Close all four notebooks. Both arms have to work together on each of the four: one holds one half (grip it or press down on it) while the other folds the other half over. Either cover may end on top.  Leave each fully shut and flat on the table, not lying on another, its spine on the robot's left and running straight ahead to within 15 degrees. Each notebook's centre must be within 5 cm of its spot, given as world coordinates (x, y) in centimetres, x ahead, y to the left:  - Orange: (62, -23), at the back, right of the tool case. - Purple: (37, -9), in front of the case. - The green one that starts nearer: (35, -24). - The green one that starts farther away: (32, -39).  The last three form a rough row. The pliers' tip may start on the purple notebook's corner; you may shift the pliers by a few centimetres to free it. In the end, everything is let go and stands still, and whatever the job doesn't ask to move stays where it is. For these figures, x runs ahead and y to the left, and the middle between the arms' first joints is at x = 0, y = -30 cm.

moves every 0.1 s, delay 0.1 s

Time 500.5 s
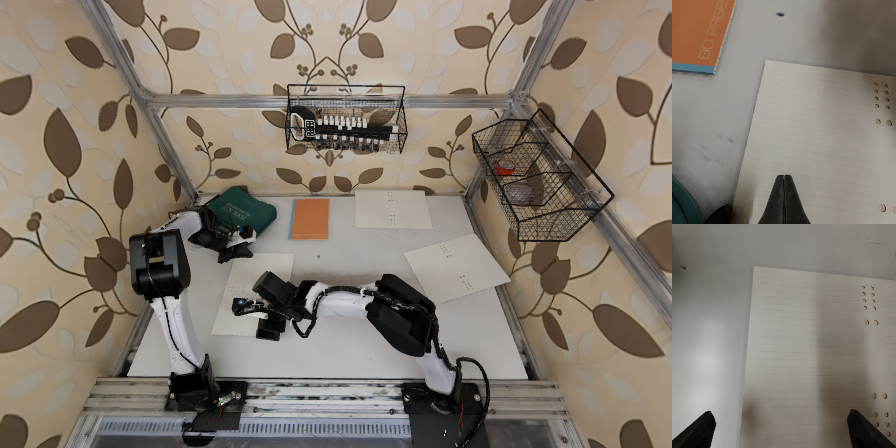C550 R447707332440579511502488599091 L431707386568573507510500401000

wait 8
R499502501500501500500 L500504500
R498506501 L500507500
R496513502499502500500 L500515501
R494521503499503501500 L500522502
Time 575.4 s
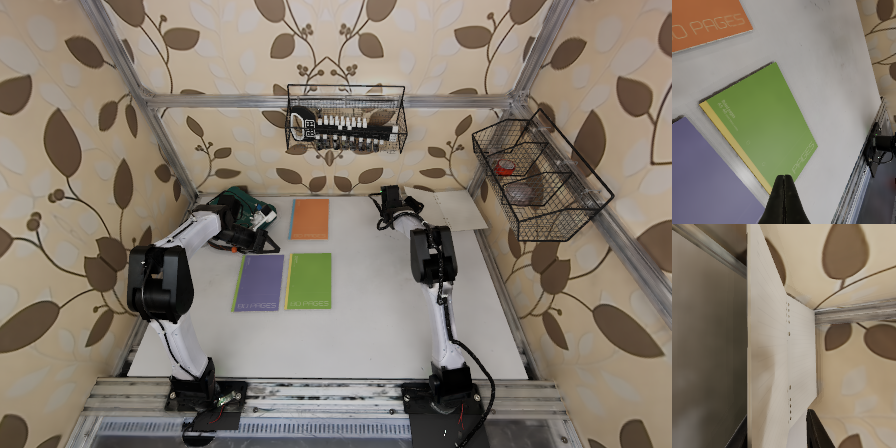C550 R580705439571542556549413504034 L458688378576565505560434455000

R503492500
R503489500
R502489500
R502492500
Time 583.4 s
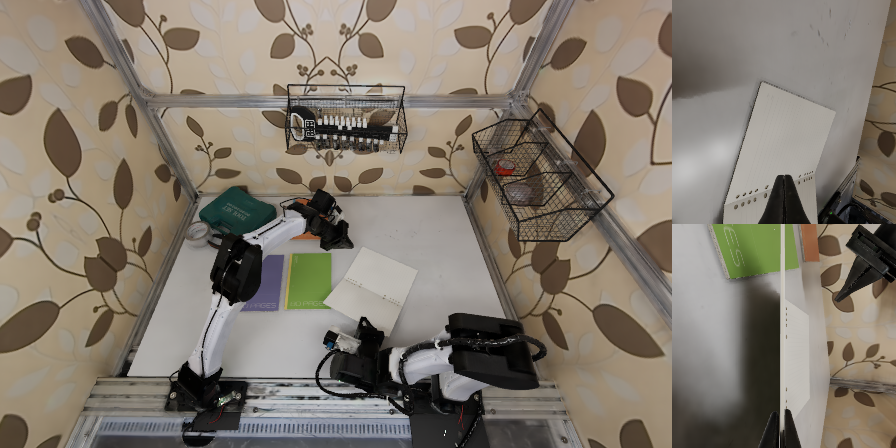C550 R522706332496537593520409537002 L517701391570572500572430495000

R494499496499498503499 L532525512496494502500
R495499496499498503499 L524520511497495501500
R495499496499498503499 L515520508499496501500
R495499496499498503499 L508520507501497500500
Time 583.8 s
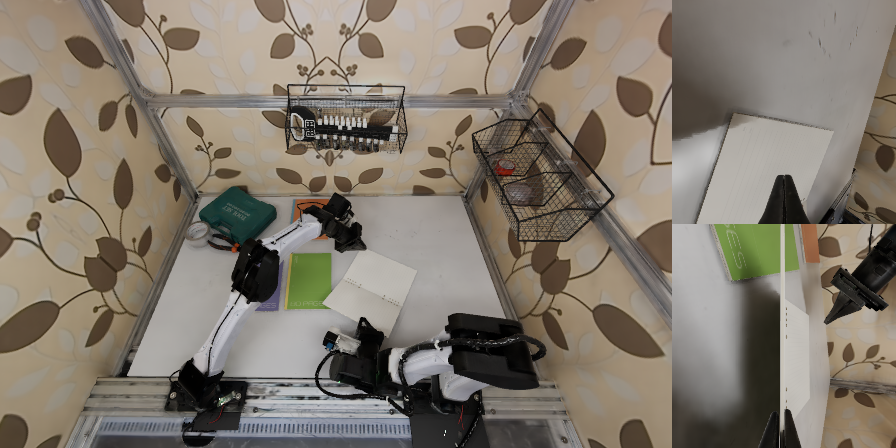C550 R521706331495537593520409537002 L527707394570572499572430500000

R495499496499498503499 L505520507502497500500
R496499497499499503499 L503523507502497501500
R496499498499499503499 L501523504
R497499499 L500523502
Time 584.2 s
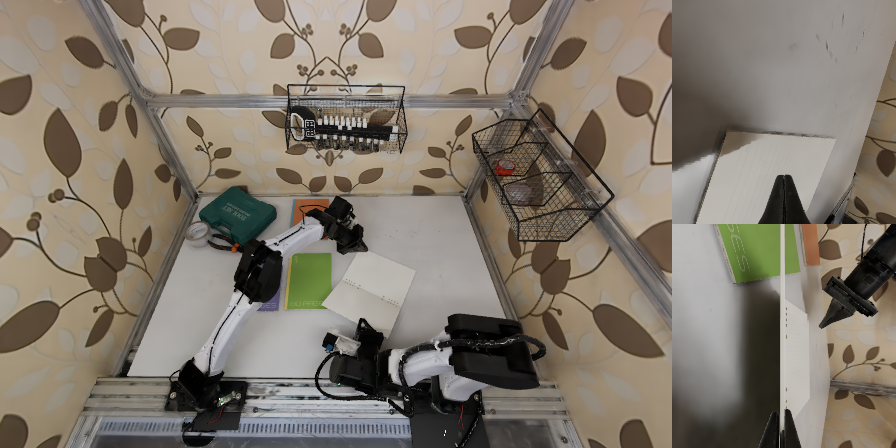C550 R521706331494537593520409537002 L529710394570571501571430501000

R497499500 L499522501500499502500
R497499500 L499521501
R498499500 L500520502
L499518502
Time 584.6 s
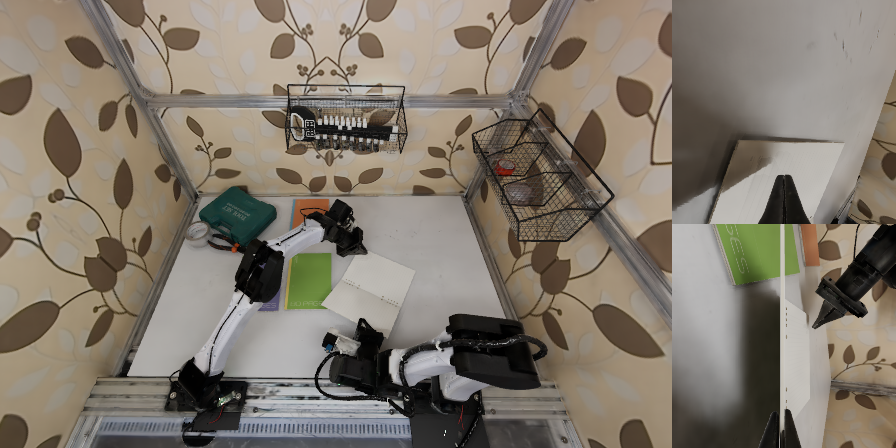C550 R521705331494537593521410537002 L528714394570572500572430502000

L498518502
L497519502500499502500
L497518502
L497516503
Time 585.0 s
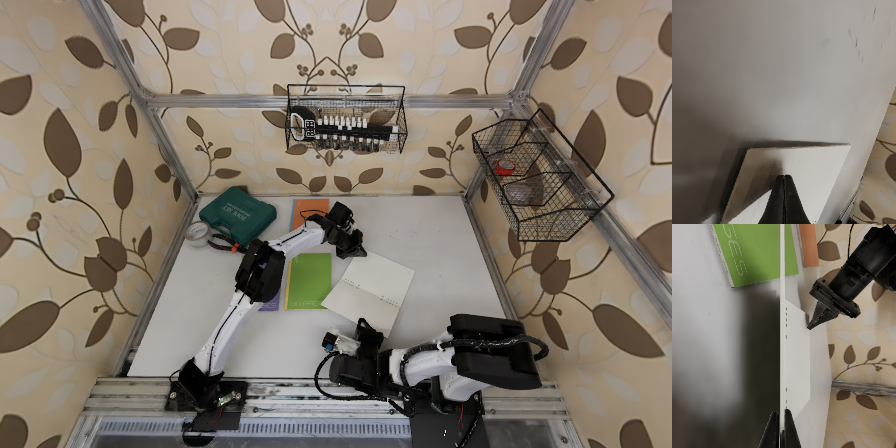C550 R520705331494537593522410537002 L528716394569572500572431502000

L497515502
L497515502
L497514501
L497514501
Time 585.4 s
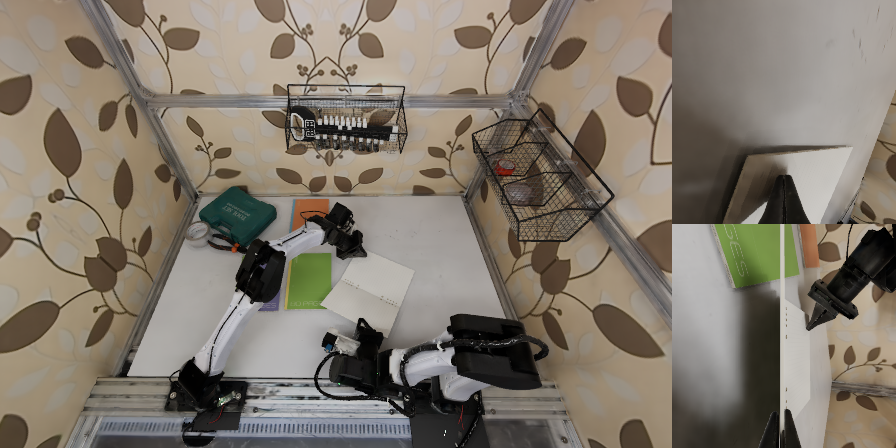C550 R520705331493537593521410538002 L528717394570572500572430502000

L496513500
L496513500
L496513500
L496511500
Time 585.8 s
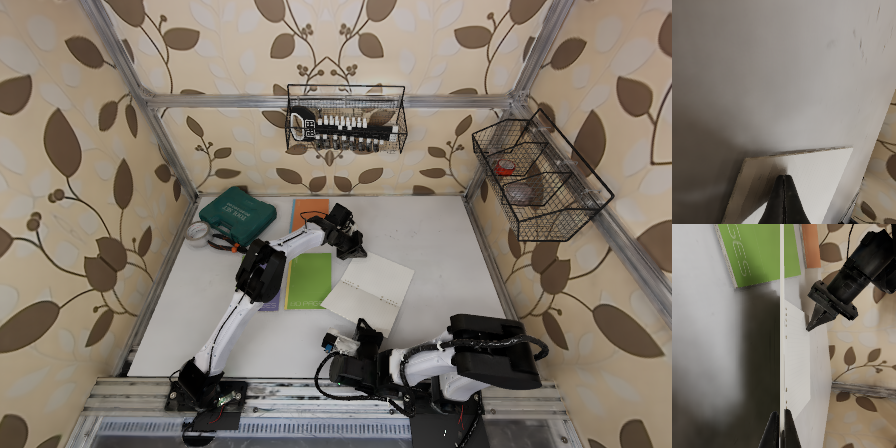C550 R520705331493538592520410538002 L529718394570571500571430501000

L496510499499499503500
L496510498499499503500
L496510498499499503500
L496510498498499503500
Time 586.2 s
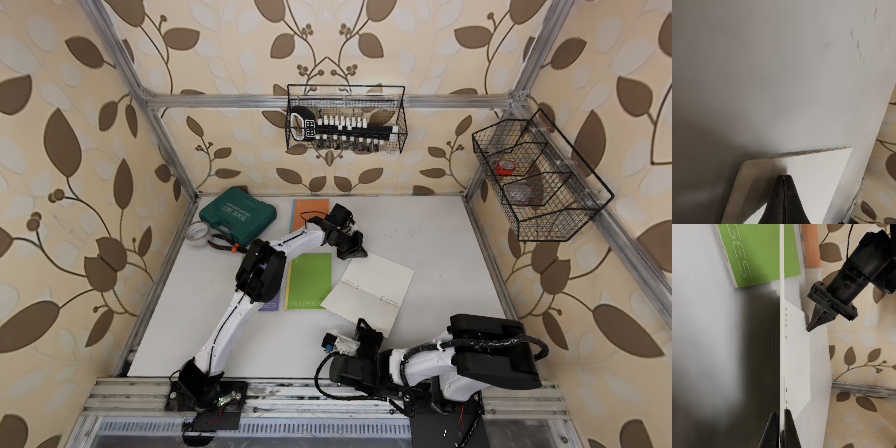C550 R520705331493537592520410538002 L529718394571570500570429500000

L495510499498499503500
L495509498498499503500
L496509498498499503500
L497508498499499503500
L496508499499499503500
L496508499499499503500
L496508499499499503500
L496508499499499503500
L496508499499499503500
L496508499499499503500
L496508499499499503500
L495508500499499503500
R501503498494499500499 L495508499499499503500
R502505497489497499499 L496508499499499503500
R504501498482496501499 L496508499499499503500
R504499498476495503499 L496508499499499503500
